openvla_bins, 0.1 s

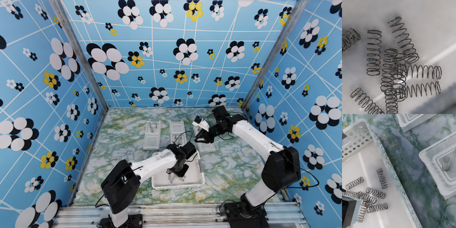R 147 138 794, -71 45 54, 34 -44 83, 31. L 36 312 784, 6 60 80, 81 44 -38, 31. Camera 878, 1 -66 -75

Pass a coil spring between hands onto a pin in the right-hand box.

128 129 128 128 128 128 86 129 130 132 128 129 128 84
